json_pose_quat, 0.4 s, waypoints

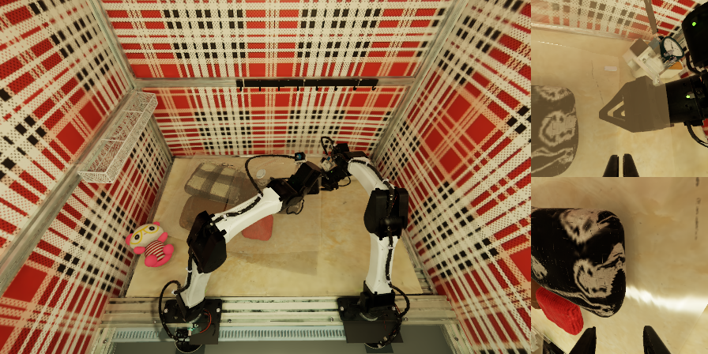R 455 -172 121, 11 55 -83, -3 -83 -55, 34. L 390 -117 247, 70 -41 -58, -20 -90 39, 4. Camera -119 54 892, 63 -1 -77, -1 -100 0
{"right": {"position": [0.455, -0.172, 0.121], "rotation": [0.288, -0.956, 0.029, -0.048], "gripper": 0.034}, "left": {"position": [0.390, -0.117, 0.247], "rotation": [0.226, 0.889, -0.011, 0.398], "gripper": 0.004}}

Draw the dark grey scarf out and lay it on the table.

{"right": {"position": [0.453, -0.152, 0.105], "rotation": [0.277, -0.960, 0.033, -0.008]}, "left": {"position": [0.399, -0.100, 0.291], "rotation": [0.255, 0.865, 0.029, 0.430], "gripper": 0.000}}
